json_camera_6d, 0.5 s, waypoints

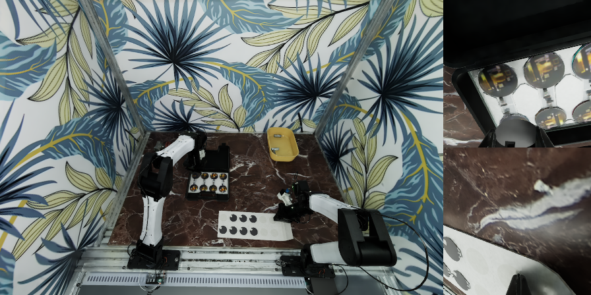R 252 329 854, -50 55 67, 86 37 34, 0. L -129 134 949, 1 71 70, 96 19 -20, 33. Camera 870, 1 -66 -75
{"right": {"position": [0.252, 0.329, 0.854], "rotation": [0.065, -0.750, 0.658, 0.862, 0.375, 0.341], "gripper": 0.000}, "left": {"position": [-0.129, 0.134, 0.949], "rotation": [0.275, -0.677, 0.683, 0.961, 0.188, -0.201], "gripper": 0.033}}

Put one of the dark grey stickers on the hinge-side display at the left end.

{"right": {"position": [0.257, 0.341, 0.855], "rotation": [0.067, -0.730, 0.680, 0.879, 0.367, 0.306], "gripper": 0.000}, "left": {"position": [-0.144, 0.123, 0.977], "rotation": [0.048, -0.740, 0.671, 0.999, 0.040, -0.027], "gripper": 0.028}}
